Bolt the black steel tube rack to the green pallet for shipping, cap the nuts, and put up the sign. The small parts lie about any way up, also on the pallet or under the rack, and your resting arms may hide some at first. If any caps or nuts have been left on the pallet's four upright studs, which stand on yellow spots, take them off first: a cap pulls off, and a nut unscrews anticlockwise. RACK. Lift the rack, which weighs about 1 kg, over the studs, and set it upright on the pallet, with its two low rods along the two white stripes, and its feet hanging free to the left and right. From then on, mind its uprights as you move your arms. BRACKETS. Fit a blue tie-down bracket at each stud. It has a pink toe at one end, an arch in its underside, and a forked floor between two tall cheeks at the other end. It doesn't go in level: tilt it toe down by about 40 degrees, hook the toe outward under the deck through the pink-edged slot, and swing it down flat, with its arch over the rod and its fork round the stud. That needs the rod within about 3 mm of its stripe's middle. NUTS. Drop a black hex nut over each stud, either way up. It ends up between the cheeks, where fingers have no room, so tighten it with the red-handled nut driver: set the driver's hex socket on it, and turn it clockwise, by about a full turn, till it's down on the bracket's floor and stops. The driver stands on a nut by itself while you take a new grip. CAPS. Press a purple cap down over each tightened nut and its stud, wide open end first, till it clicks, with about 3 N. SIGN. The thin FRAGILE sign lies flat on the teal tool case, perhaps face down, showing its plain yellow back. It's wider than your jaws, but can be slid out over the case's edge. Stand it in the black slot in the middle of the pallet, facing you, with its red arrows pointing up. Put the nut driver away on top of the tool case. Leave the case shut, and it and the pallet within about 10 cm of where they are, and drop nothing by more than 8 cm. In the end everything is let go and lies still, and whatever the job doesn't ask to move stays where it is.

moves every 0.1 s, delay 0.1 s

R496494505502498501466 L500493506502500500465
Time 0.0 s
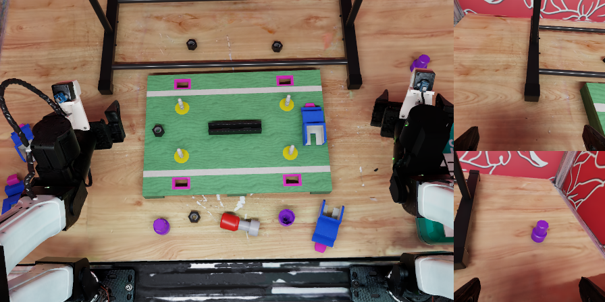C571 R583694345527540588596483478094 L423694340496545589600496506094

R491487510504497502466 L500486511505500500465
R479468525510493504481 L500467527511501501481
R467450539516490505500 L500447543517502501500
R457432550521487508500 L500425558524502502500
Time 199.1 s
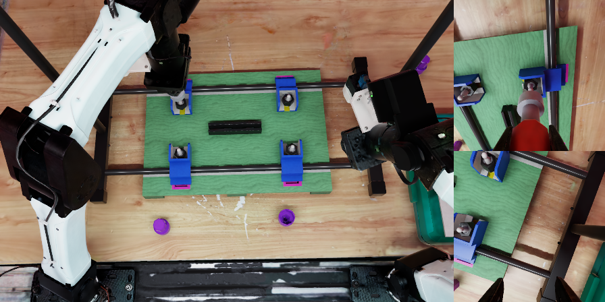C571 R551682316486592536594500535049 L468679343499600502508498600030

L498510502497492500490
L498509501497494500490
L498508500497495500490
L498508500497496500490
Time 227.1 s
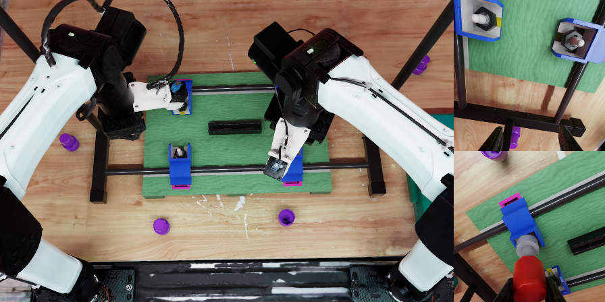C571 R523680318500600498410501543030 L447682325500600501524501403049

R504490500503499501490
R504491500
R504494500
R504498500
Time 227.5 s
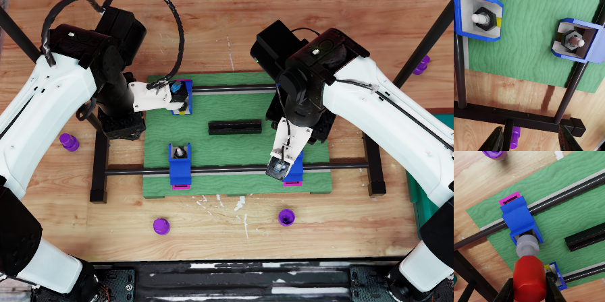C571 R523678318498600500409498542030 L447682325500600501524501403049

R504501501
R503502500
R502501500
R501501499
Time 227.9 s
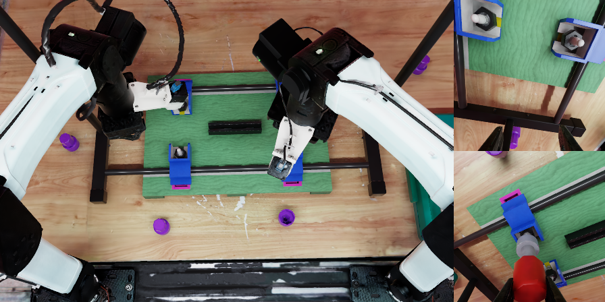C571 R524678318499600501409498542030 L447682325500600501524501403049

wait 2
R499505500
R498508500498500500490
R498508500
R497507501
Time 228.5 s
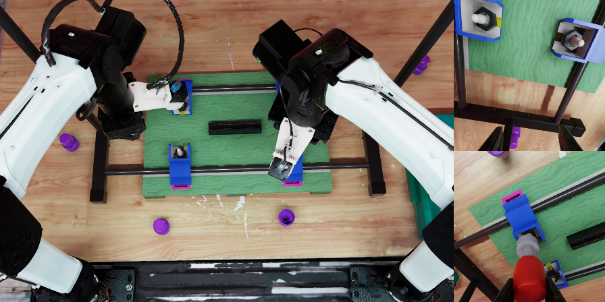C571 R524678318499600501409499542030 L447682325500600501524501403049

R497506502
R497505502
R497505502
R496505502
R496505502
R497504502
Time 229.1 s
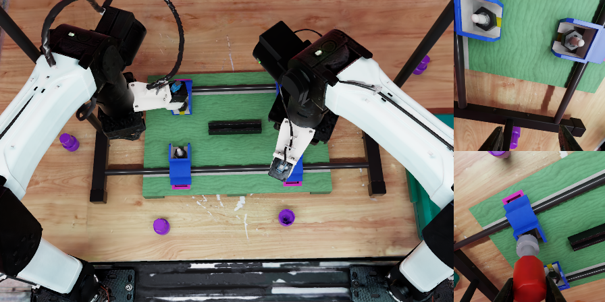C571 R524679318500600500409499542030 L447682325500600501524501403049

R498503501
R498502500
hold
R499503500
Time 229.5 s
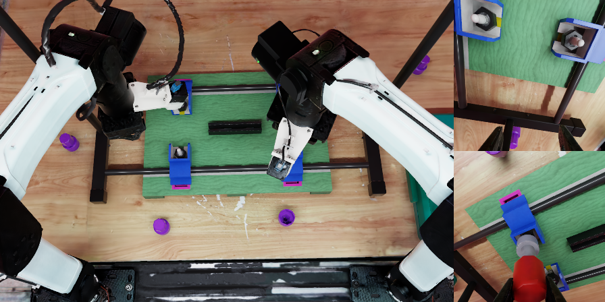C571 R524680318499600500409499542030 L447682325500600501524501403049

R499506500
R499509500
R500510500
R500506500
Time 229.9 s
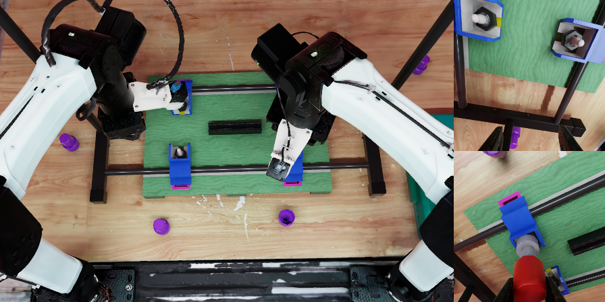C571 R524682318499600499409499542030 L447682325500600501524501403049

R500503500
R500504500501517500490
R500505501500533500490
R501506501500545499490
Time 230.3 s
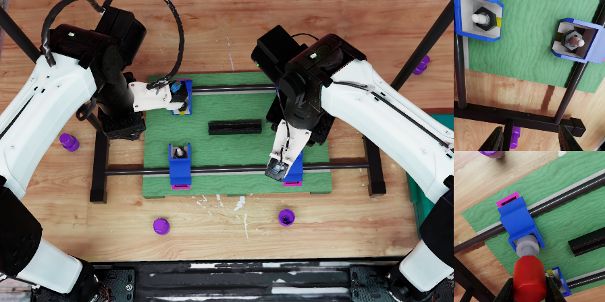C571 R524682318499600500412499547030 L447682325500600501524501403049

R501507501500549499490
R501506501500550499490
R502505501500551499490
R502504501500553500490
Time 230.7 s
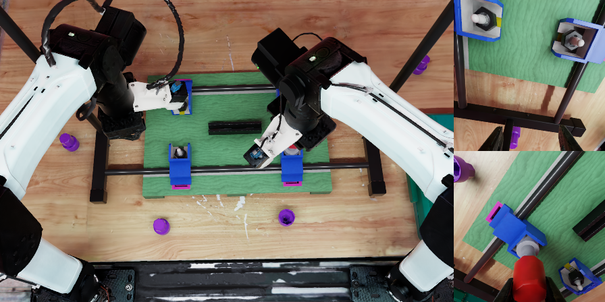C571 R524684318499600500444499583030 L447682325500600501524501403049

R502504501500554500490
R502502500500564500490
R503502500500573500490
R503503499500580500490
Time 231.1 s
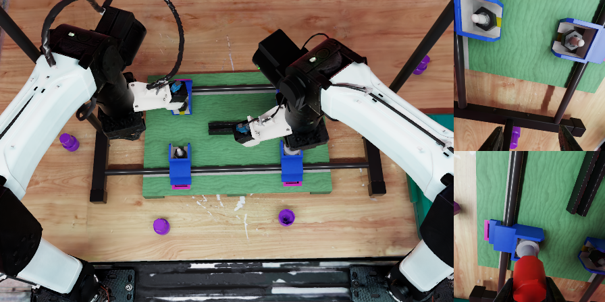C571 R524685318499600500488500599030 L447682325500600501524501403049

R503503499499583500490
R503503498499584499490
R503503498499584499490
R502503497499584499490
